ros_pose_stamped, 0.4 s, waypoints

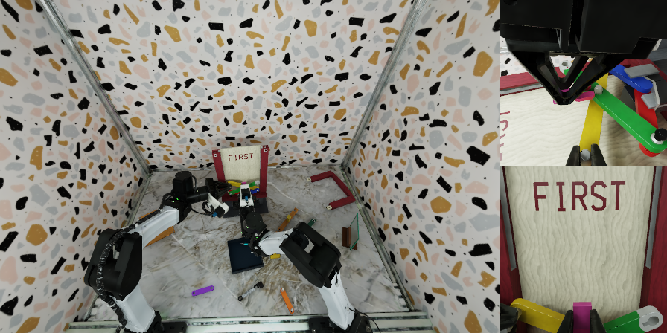R 449 1 222, 97 9 22, 9 -100 -1, 13. L 453 67 216, 43 -88 -22, -2 24 -97, 8. Camera -43 -27 865, 68 0 -73, -2 -100 -2
right_pose: {position: {x: 0.4493, y: 0.0005, z: 0.2224}, orientation: {x: -0.626, y: -0.028, z: -0.778, w: 0.039}}
right_gripper: {position: 0.0131}
left_pose: {position: {x: 0.4533, y: 0.0671, z: 0.2161}, orientation: {x: -0.142, y: 0.769, z: -0.601, w: 0.167}}
left_gripper: {position: 0.0085}

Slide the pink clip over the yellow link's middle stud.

right_pose: {position: {x: 0.4522, y: 0.0017, z: 0.2187}, orientation: {x: -0.629, y: -0.030, z: -0.776, w: 0.041}}
right_gripper: {position: 0.0000}
left_pose: {position: {x: 0.4533, y: 0.0671, z: 0.2163}, orientation: {x: -0.142, y: 0.769, z: -0.601, w: 0.167}}
left_gripper: {position: 0.0000}
